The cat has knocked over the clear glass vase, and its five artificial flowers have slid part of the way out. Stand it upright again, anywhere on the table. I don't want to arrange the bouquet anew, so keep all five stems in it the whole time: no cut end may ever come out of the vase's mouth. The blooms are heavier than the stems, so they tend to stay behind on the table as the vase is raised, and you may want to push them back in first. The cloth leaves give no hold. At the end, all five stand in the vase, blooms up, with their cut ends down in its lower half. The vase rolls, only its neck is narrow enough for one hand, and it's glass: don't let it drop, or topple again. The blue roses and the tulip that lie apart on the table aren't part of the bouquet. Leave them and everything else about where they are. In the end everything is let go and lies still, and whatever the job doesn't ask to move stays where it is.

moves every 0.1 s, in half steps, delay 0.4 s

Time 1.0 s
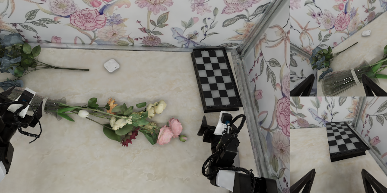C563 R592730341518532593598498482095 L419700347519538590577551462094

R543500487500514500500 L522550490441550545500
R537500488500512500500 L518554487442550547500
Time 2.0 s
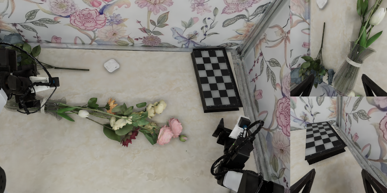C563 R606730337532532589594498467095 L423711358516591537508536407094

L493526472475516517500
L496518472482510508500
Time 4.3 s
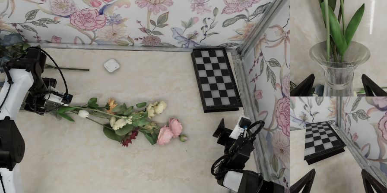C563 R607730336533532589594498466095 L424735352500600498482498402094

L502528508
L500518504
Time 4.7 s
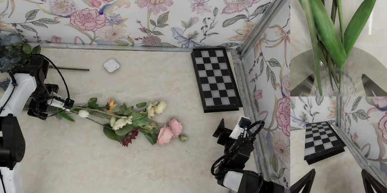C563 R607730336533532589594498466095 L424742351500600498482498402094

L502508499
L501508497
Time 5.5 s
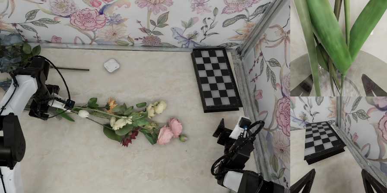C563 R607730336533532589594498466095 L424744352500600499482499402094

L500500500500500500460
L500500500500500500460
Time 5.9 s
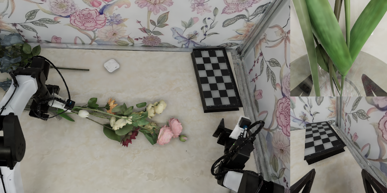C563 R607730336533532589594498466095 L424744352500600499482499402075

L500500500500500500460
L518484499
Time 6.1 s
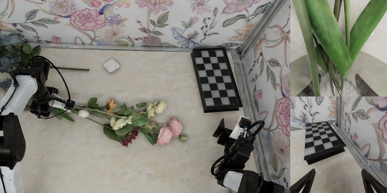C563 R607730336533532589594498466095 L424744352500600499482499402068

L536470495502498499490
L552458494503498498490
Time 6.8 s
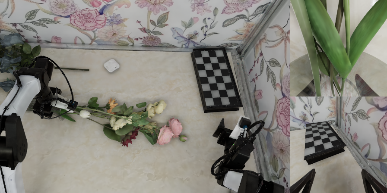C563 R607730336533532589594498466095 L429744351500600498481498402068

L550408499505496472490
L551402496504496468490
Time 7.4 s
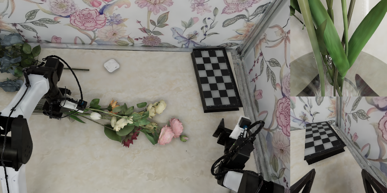C563 R607730336533532589594498466095 L440740349512599493481496402068

L536368502507470448490
L530360504508466445490
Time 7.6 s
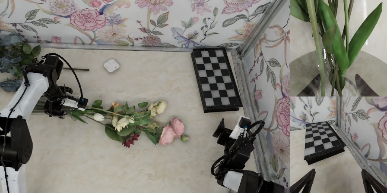C563 R607730336533532589594498466095 L443737348520598492481496402068

L527352507513460442490
L530342513515456438490
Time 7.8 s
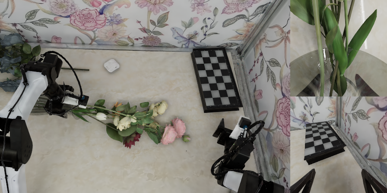C563 R607730336533532589594498466095 L446734348528596491485496401068

L531334514523454439490
L533332521528454440490
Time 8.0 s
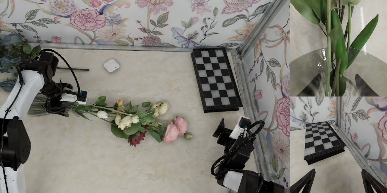C563 R607730336533532589594498466095 L446731349537593493491495400068

L532334523533456442490
L530336529538458441490
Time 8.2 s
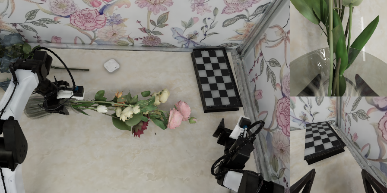C563 R607730336533532589594498466095 L447727349547588496502494400068

L528340532542462441490
L526342533547466441490
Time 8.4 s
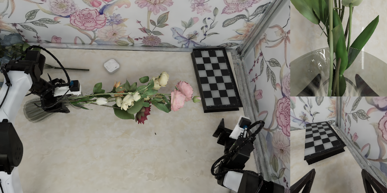C563 R607730336533532589594498466095 L447723349553584500510494401068

L525342539552468442490
L523338540558470444490
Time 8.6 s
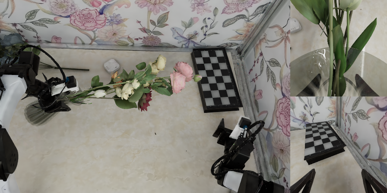C563 R607730336533532589594498466095 L448718349562578510524494403068

L523334540564474447490
L521328541568476450490
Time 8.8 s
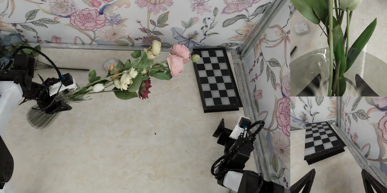C563 R607730336533532589594498466095 L449716349566572519535493406068

L519322542573478451490
L519318542577480454490
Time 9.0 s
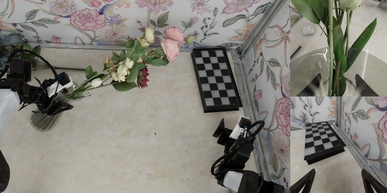C563 R607730336533532589594498466095 L450715349569566528544492410068

L517316538582482458490
L518312536586484460490
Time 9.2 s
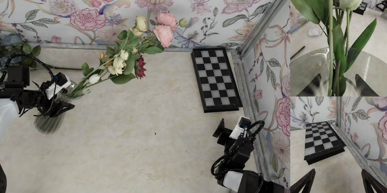C563 R607730336533532589594498466095 L450714350571560537552492415068

L517312534589486463490
L515318531590484467490
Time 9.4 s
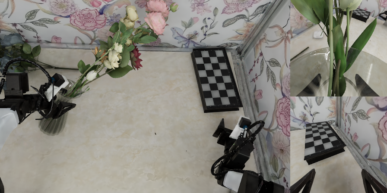C563 R607730336533532589594498466095 L451713350571553547560491420068

L515324526589486470490
L512330521588486473490
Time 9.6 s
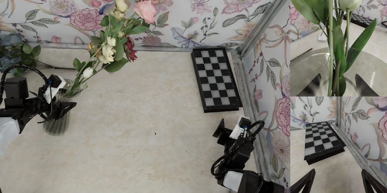C563 R607730336533532589594498466095 L451712351570545555565490425068

L507338517586486474490
L503346514585486475490
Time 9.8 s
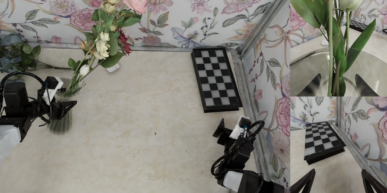C563 R607730336533532589594498466095 L451711352570535562568491428068

L502358515581488477490
L500368512578488479490
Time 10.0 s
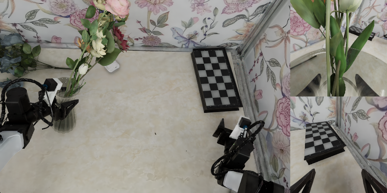C563 R607730336533532589594498466095 L453710352569527567571492430068

L498380508572492482490
L497392506564492484490
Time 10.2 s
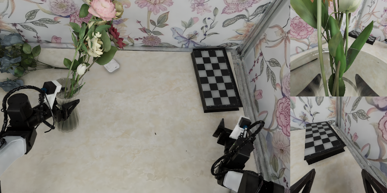C563 R607730336533532589594498466095 L453709352568519571573493432068

L496400505558494488490
L497410502551494489490
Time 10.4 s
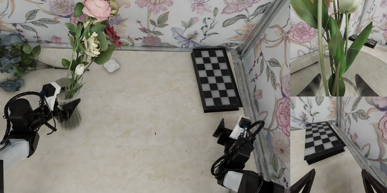C563 R607730336533532589594498466095 L454709353567511573574495433068

L496416500546494492490
L496422500540494493490
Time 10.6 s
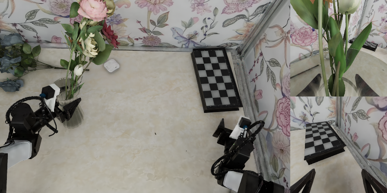C563 R607730336533532589594498466095 L454708354567505574574497433068

L495428503535494496490
L495432503532494496490
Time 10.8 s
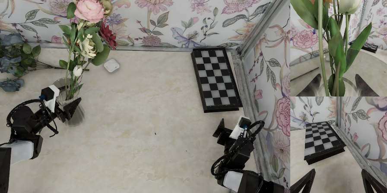C563 R607730336533532589594498466095 L454708354567501574574498433068

L496440505528494496490
L496446505526494497490
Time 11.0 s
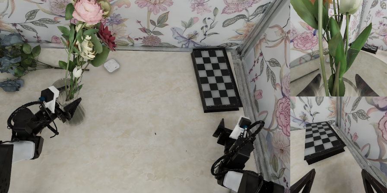C563 R607730336533532589594498466095 L454708354567498574574499433068

L496458505521494497490
L496468505517494497490
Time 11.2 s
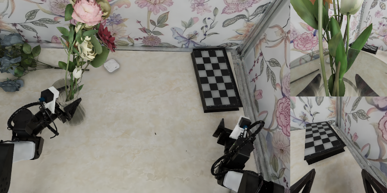C563 R607730336533532589594498466095 L454708354567498574574499433068

L496476505512494498490
L496484505508494498490
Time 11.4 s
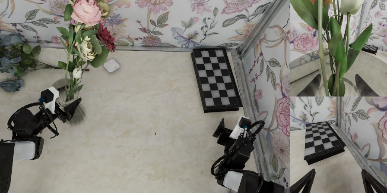C563 R607730336533532589594498466095 L454708354567497574574499433068

L496492505503494498490
L496500505500494500490
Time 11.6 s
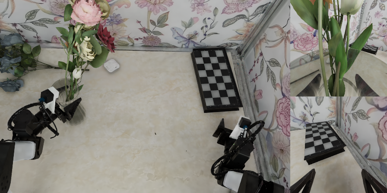C563 R607730336533532589594498466095 L454708354567496574574499433068

L496500505
L496500505
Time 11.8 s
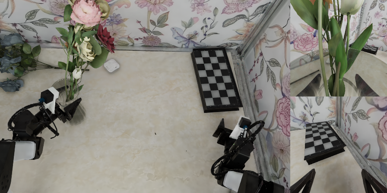C563 R607730336533532589594498466095 L454708354567496574574499433068

L496500505
L496500505
L496500505
L496500505
L496500505
L496500505
L496500505
L495500503
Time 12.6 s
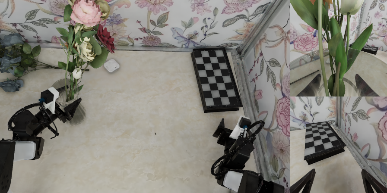C563 R607730336533532589594498466095 L454708354567496574574499433068

L495500503
L497500502
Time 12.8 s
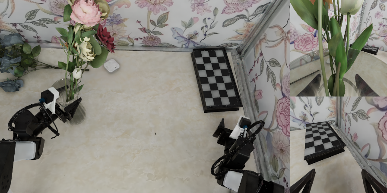C563 R607730336533532589594498466095 L454708354566496575575499434068

L497500502
hold
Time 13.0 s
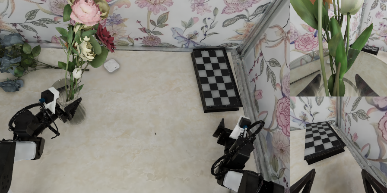C563 R607730336533532589594498466095 L454708354566496575575499434068

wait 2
L500494500
L500486500
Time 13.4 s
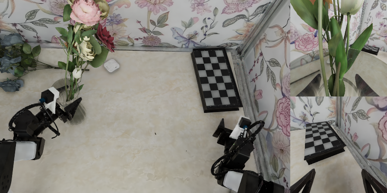C563 R607730336533532589594498466095 L454708354566496575575499434068

L502478499500500500514
L502472499500500500513
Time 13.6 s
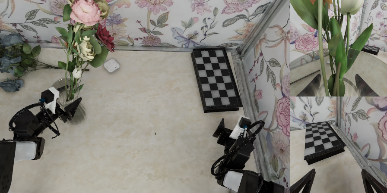C563 R607730336533532589594498466095 L454708354565496576576499435068

L501464497502502499526
L500450493507504500514
L499442487512506500508
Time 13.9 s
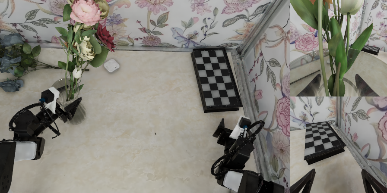C563 R607730336533532589594498466095 L454708354565497576576499435068

L494440481513506499500
L484446472513506499500
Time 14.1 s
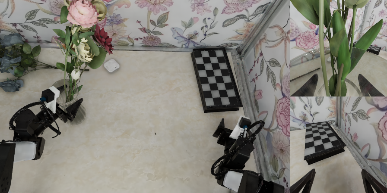C563 R607730336533532589594498466095 L454710354564500577577496436087

L476456463513506499500
L466460444513508499500
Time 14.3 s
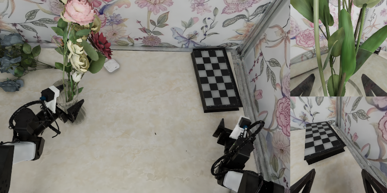C563 R607730336533532589594498466095 L454709354564501577577496437094

L457458428513510499500
L452452419516512500500
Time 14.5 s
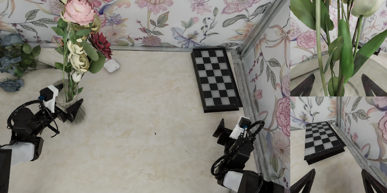C563 R607730336533532589594498466095 L452707353563501578578496438094

L454446416519514501500
L465452423517516502500
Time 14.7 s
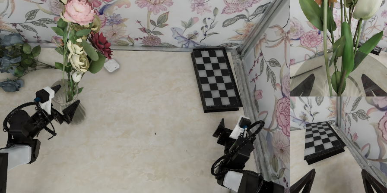C563 R607730336533532589594498466095 L449707350561502579579495439094

L473460428514516501500
L485464442514518501500
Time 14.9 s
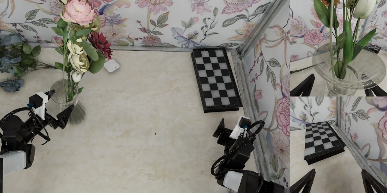C563 R607730336533532589594498466095 L443707345560502580580495440094

L493466451513518502500
L505466465513516502500
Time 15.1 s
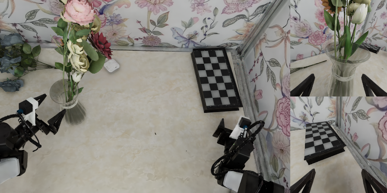C563 R607730336533532589594498466095 L437705339559500581580495441094

L511464475514514504500
L514468480513514502500
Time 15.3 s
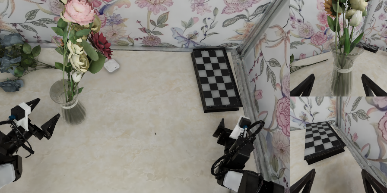C563 R607730336533532589594498466095 L434705336560500580580495441094

L513472486511512503500
L511474487511510503500
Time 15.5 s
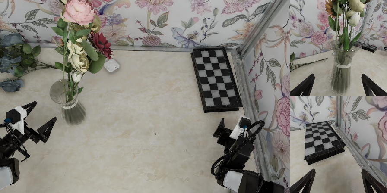C563 R607730336533532589594498466095 L433704334561499580579495439094

L509474488511510503500
L506476490511508503500
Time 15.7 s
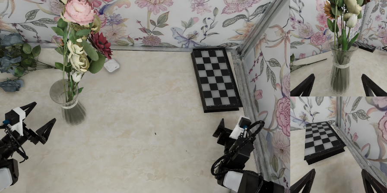C563 R607730336533532589594498466095 L434704333562499579579496438094

L503478494510506501500
L502484496508502502500
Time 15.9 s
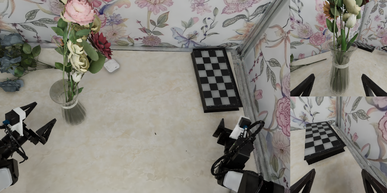C563 R607730336533532589594498466095 L434704333563499578578496437094

L500488500
L498494501
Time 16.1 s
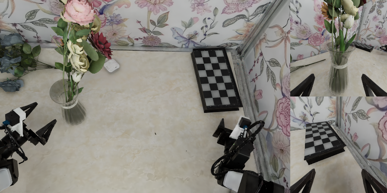C563 R607730336533532589594498466095 L435703332564498577576497436094

hold
hold
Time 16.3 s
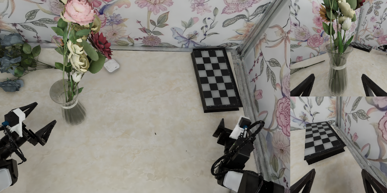C563 R607730336533532589594498466095 L435701331565496576576498434094

hold
hold
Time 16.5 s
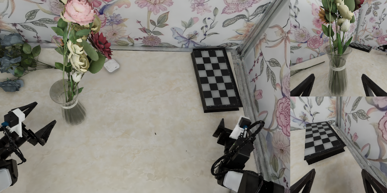C563 R607730336533532589594498466095 L435701331566496575575499434094

hold
hold
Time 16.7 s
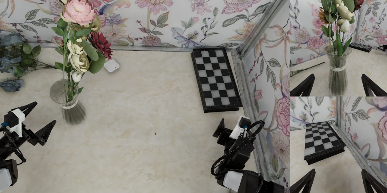C563 R607730336533532589594498466095 L435700331566495575575500434094

hold
hold
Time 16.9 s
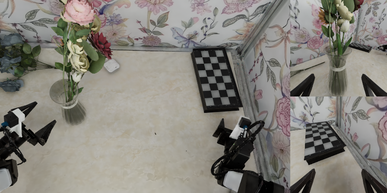C563 R607730336533532589594498466095 L435700331566495575575500434094

hold
hold
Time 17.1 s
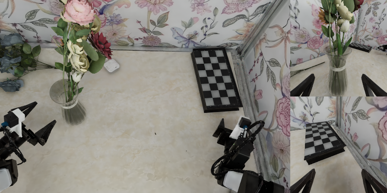C563 R607730336533532589594498466095 L435700331566495575575500434094

hold
hold
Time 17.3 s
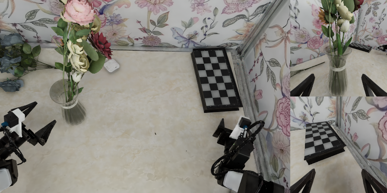C563 R607730336533532589594498466095 L435700331566495575575500434094

hold
hold
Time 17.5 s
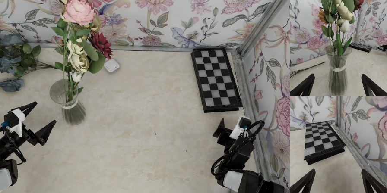C563 R607730336533532589594498466095 L435700331566495575575500434094

hold
hold
